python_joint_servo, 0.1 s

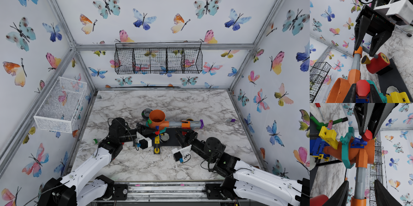R joints 52 50 24 19 5 -87, 218 -53 238, 69 72 -13, 12 6 99, 46. L joints -25 61 32 17 54 63, 218 57 246, 18 -97 -13, -60 -1 -80, 21. Camera -114 60 881, 63 0 -77, -1 -100 0
right.servo_j([0.905, 0.874, 0.417, 0.332, 0.091, -1.520])
right.gripper.move(0.046)
left.servo_j([-0.431, 1.065, 0.553, 0.299, 0.939, 1.101])
left.gripper.move(0.021)

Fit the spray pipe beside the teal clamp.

left.servo_j([-0.453, 1.049, 0.492, 0.428, 0.889, 1.191])
left.gripper.move(0.010)
